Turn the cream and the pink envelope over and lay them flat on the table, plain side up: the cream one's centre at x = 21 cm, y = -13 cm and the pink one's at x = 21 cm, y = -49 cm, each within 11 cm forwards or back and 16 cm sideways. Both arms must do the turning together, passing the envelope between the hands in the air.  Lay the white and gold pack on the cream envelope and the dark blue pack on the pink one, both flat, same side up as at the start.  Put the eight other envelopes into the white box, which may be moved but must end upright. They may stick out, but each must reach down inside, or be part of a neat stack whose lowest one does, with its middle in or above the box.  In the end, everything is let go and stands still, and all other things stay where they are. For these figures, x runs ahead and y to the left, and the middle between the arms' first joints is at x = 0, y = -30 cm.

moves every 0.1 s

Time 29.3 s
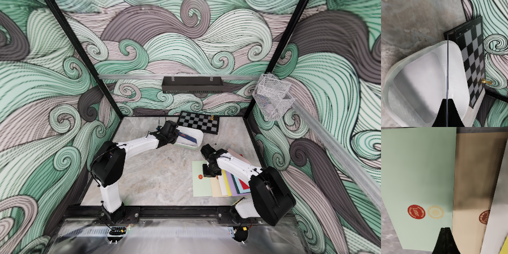C550 R529695314496600500600504499000 L476672380523568570541428556002

hold
hold
hold
hold
R500507506502499501500 L500499500500500500529
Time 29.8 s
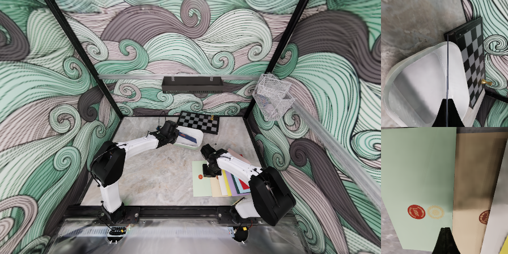C550 R529695314496600500600504499000 L476672380523568570541428556006

R500514512504498502500 L500499500500500500529
R503517506501499500500 L497501494498499502520
R508520497497501498500 L494504488496498503500
R509518491495501497500 L490498480495497504500
